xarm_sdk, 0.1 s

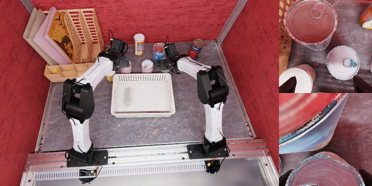R 531 -157 34, 55 6 -83, 11 -99 0, 91. L 501 142 116, 57 3 -82, 11 -99 3, 85. Camera -81 43 853, 46 -2 -89, -6 -100 -1
right.set_servo_cartesian([531.2, -157.5, 34.1, 179.7, -33.7, 6.3])
right.set_gripper_position(841)
left.set_servo_cartesian([500.5, 141.9, 115.5, 177.7, -34.7, 7.6])
left.set_gripper_position(786)

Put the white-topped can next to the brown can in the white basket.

right.set_gripper_position(845)
left.set_servo_cartesian([504.2, 126.0, 112.5, 179.2, -34.3, 7.7])
left.set_gripper_position(796)
